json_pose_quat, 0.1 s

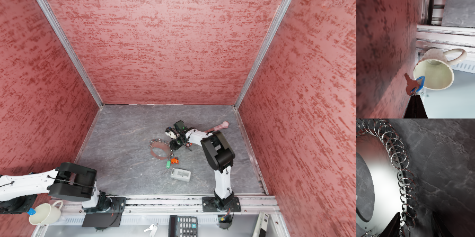R 347 -45 19, 16 43 -89, 72 -66 -19, 41. L -32 565 185, -6 29 -96, 4 -96 -29, 1. Camera -125 -58 894, 63 -2 -78, -1 -100 2
{"right": {"position": [0.347, -0.045, 0.019], "rotation": [0.171, -0.898, -0.372, -0.158], "gripper": 0.041}, "left": {"position": [-0.032, 0.565, 0.185], "rotation": [0.146, -0.988, -0.026, 0.028], "gripper": 0.001}}

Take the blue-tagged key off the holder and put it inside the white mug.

{"right": {"position": [0.348, -0.043, 0.024], "rotation": [0.177, -0.896, -0.373, -0.162], "gripper": 0.042}, "left": {"position": [-0.029, 0.549, 0.182], "rotation": [0.128, -0.991, -0.030, 0.025], "gripper": 0.000}}
